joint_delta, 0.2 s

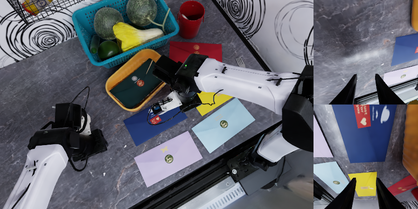R joints 26 103 70 -59 5 -60, 284 -182 67, 0 -9 -100, 100 -6 1, 44. L joints -24 104 68 -52 11 -17, 285 145 59, -5 -20 -98, -12 -97 20, 43. Camera 138 11 743, 26 -14 -96, -48 -88 0

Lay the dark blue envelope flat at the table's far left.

R499512481512515464499 L515498491511548557499
